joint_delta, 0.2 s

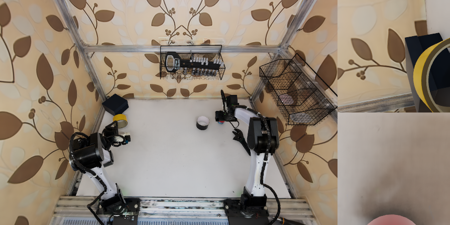R joints 1 127 92 -27 1 0, 524 -296 40, 48 0 -88, 0 -100 0, 85. L joints 23 107 24 75 30 102, 403 382 121, 99 -13 -11, -9 16 -98, 41. Camera -138 55 888, 64 1 -77, 1 -100 -1

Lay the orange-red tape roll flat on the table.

R500500500500500500460 L500500500500500500499
